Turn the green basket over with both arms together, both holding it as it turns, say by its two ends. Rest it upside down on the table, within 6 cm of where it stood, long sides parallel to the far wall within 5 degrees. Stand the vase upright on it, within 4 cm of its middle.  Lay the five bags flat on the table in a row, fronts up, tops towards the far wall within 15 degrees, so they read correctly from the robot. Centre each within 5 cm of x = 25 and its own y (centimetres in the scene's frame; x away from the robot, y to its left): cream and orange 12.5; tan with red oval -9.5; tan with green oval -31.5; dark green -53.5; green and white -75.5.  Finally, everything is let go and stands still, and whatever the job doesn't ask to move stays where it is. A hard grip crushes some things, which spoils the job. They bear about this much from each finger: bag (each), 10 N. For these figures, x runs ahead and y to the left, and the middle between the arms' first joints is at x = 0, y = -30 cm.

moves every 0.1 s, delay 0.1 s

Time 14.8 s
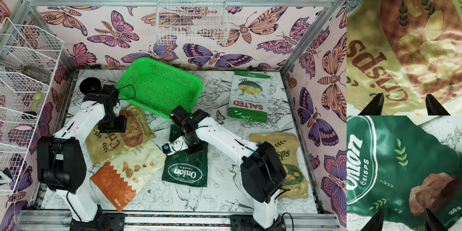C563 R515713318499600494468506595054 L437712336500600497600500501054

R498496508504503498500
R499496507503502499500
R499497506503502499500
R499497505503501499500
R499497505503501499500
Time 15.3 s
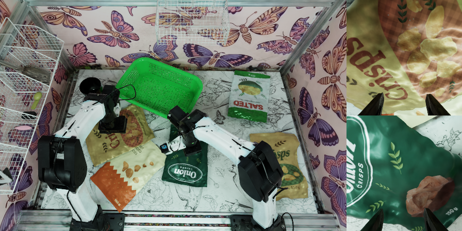C563 R514713319500600496469504595054 L437712335500600496600500500054

R499497504
R498498503
hold
hold
hold
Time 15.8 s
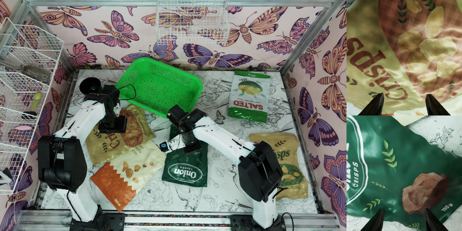C563 R514712321501600498470502595054 L437712335500600496600500500054

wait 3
R500503499 L500503500
R500506499 L500505499
R499509498 L500508499
R499511498 L500511497
R499514497 L500513495499501500500
R500515497 L499515493
R501515497 L499514493
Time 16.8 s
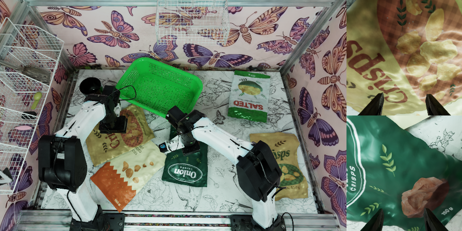C563 R513714321501600499470502595054 L437714336500600497600500500054

R500515497 L500514494
R501512497 L500511495
R501512498 L500512495
R502512498 L500513495
R502514498 L499515494
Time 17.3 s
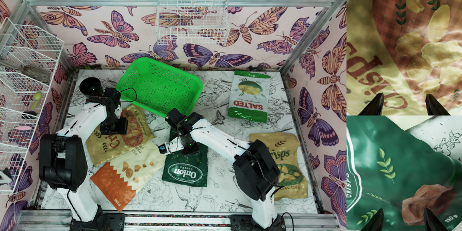C563 R512717320501600499470502595054 L437716335500600497600500500054

R502515498 L499515494
R502515498 L499515495
R502515498 L499514495
R502514498 L499515495
R502514498 L499515494
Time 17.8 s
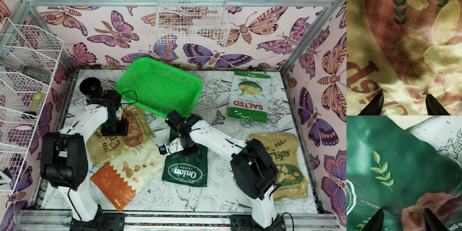C563 R512721320501600498470502595054 L437720335500600497600500500054

R502512498 L499513495
R503510497 L499510495
R503507497 L499507495
R503506497 L499506494
R503505498 L499506493
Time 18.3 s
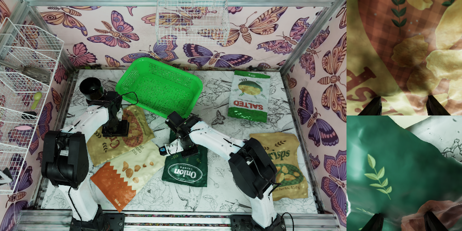C563 R512723320501600499470502595054 L437722336500600497600500500054

R503505497499501499488 L499504494499501500487
R503504498499501499488 L500502497499501500487
R502502499499501500493 L499500499500500500493
R501502499
R501502499
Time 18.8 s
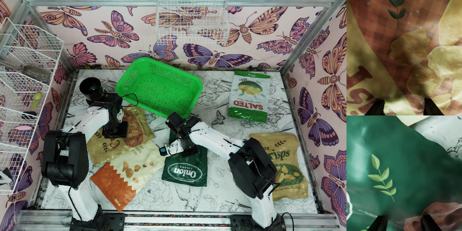C563 R513724320501600498470502595043 L437724334501600496600499500043

R501502499
R501501499
R500500500500500500500 L500500500
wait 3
R502499497 L500497499
R504498494 L499494498
R507492488 L496486493
R511485482 L493478488
R512475480 L490471480
R510466482 L486465477
R504463489 L487468480
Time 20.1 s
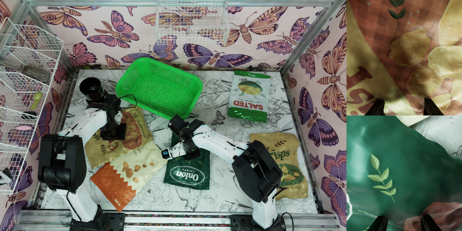C563 R516723316502600497471503596043 L436720330501600495600499499043

R501463495 L490475484
R498469498502499502500 L494484490
R496474501503499503500 L497490495
R494476502503499504500 L498492498
R494477503504499504500 L498491500
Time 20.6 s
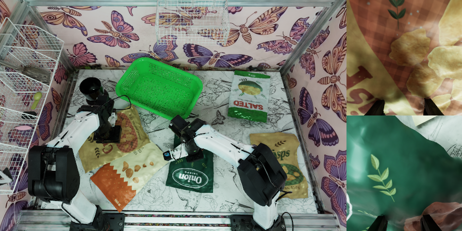C563 R518719313505600495472507596043 L433715325501600495600499499043

R493477504504499504500 L498491500
R493477504504499504500 L498491501
R493479504504499504500 L498492501
R496487502503499503500 L499493502
R499496500 L499496502
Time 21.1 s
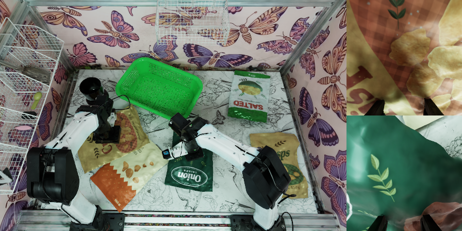C563 R516713314501600498471502596043 L433714325501600495600499499043

R500502499 L500498503
R501504499 L500499503
R500504500 L500499503
R500504500 L500499503
R500504500 L500499503
R500504500 L500499502
R500503500
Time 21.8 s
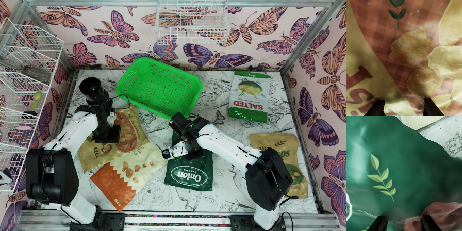C563 R516712314501600499471501596043 L433713325501600496600499499043

R500503500
R500503500
R500503500
R500503500
R500503500
R500503500
R500502500
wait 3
R502500499499504500500
R504499499499507500500
R508497497499517500500
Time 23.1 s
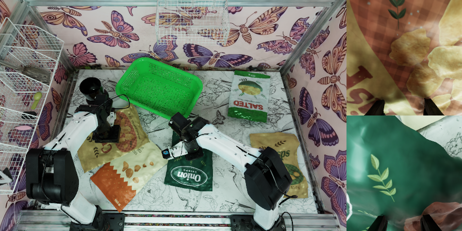C563 R516713314501600499471501596043 L433713325501600496600499499043

R513496496499527500500
R518493494499539500500
R520487495501546500500
R522481497502551501500
R524479498503553502500
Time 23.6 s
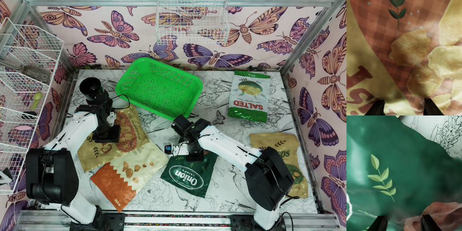C563 R521715312503600496504504600043 L433713325501600496600499499043

R527481496503554501500
R528484495502555501500
R528486494502555501500
R529486495502555501500
R530487495502555501500 L501499499500504500500
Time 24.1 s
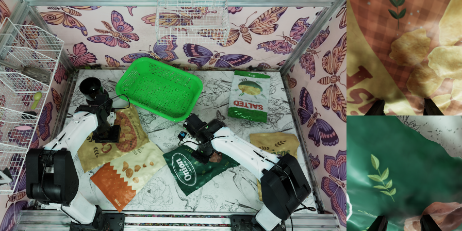C563 R531711309502600496561502579043 L433713325501600496600499499043

R529487495502554501500 L503498498499507500500
R530489495502554501500 L510495494498517501500
R530490494502554501500 L515493490497526501500
R531491495502554500500 L524490484496537501500
R530491495503554500500 L529486480496544501500
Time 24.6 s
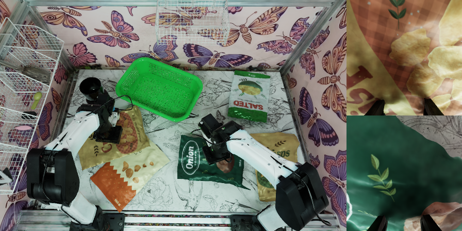C563 R543710306501600496596501528043 L435712325500600495599499484043

R529492495503554500500 L535482478497548500500
R529493494503554500500 L538479477498549500500
R529494495503554500500 L543478475499549499500
R528496496503554499500 L548478474500549499500
R527498497504553499500 L557477472503548499500
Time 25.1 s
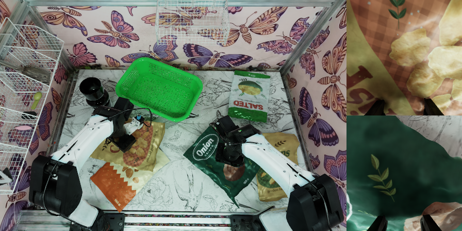C563 R553710302499600495594499466043 L450705317497600495573499431043

R526500497504553499500 L565476471506547499500
R523507498504551499500 L570479471508545499500
R520513499504549499500 L572482473509543499500
R513523501504535500500 L569492478508542501500
R507530504505523500500 L566500483507543502500
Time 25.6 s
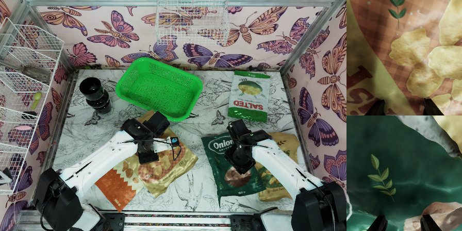C563 R562714298500600495559496420043 L477697306499600507519507402043

R503524507506513500500 L565519489502543505500
R501517510505508500500 L565534494497542507500
R501507510505505500500 L559552502491536507500
R502502509505504500500 L552563507487531505500
R503500504503504499500 L531561504489520503500
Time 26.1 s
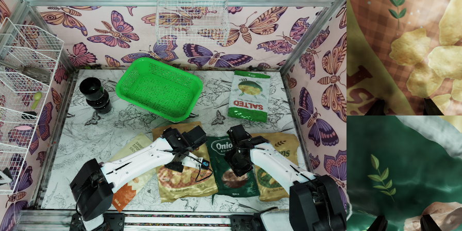C563 R562722298498600497549499413043 L503705303497600507467506406043

R504500502502504499500 L516555498492512501500
R504499501501504498500 L505536494495506499500
R504499501501504498500 L503526494496504498500
R504499501501503498500 L502521493496502499500
R504499501 L500518493495502500500
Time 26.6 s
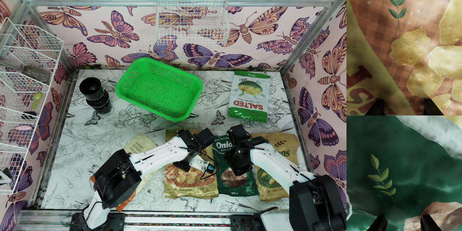C563 R561722299498600499547500412043 L510719305497600504456502410043

R504499501 L498517492495501501500
R504499501 L497517491495501502500
R502499500 L496517491495501502500
L495517490494501503500
L496514491495501502500
